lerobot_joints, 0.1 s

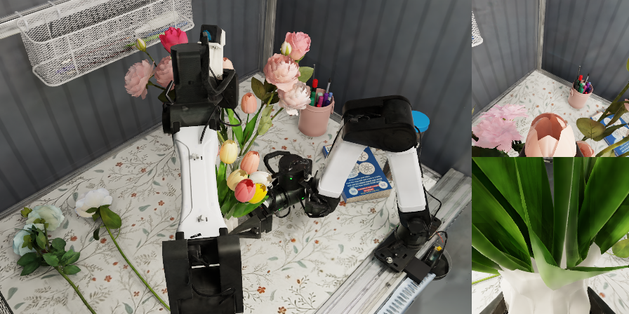R joints 36 113 33 78 -38 -2, 281 35 128, 26 96 -4, 96 -26 -1, 60. L joints -37 111 117 -25 23 2, 412 -90 385, 45 -84 -30, -86 -49 10, 25. Camera -115 385 891, 50 -48 -72, -69 -72 0
{"right_j1.pos": 36.3, "right_j2.pos": 113.3, "right_j3.pos": 32.7, "right_j4.pos": 77.8, "right_j5.pos": -38.0, "right_j6.pos": -1.9, "right_grip.pos": 64, "left_j1.pos": -37.4, "left_j2.pos": 110.8, "left_j3.pos": 116.5, "left_j4.pos": -24.8, "left_j5.pos": 23.3, "left_j6.pos": 1.7, "left_grip.pos": 27}

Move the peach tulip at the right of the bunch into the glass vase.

{"right_j1.pos": 36.3, "right_j2.pos": 113.3, "right_j3.pos": 32.7, "right_j4.pos": 77.8, "right_j5.pos": -38.0, "right_j6.pos": -1.9, "right_grip.pos": 59, "left_j1.pos": -38.9, "left_j2.pos": 118.8, "left_j3.pos": 124.1, "left_j4.pos": -34.7, "left_j5.pos": 20.1, "left_j6.pos": 4.2, "left_grip.pos": 22}
